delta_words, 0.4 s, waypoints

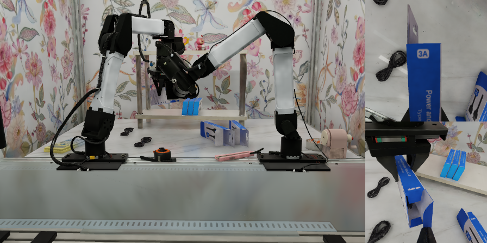R -19 138 1282, -16 28 95, 98 -8 19, 0. L -82 147 1384, -7 99 9, 85 1 52, 21. Camera 333, 0 19 98, 100 1 0

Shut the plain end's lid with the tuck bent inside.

R left 8 away 12 tipleft 1 L close 1
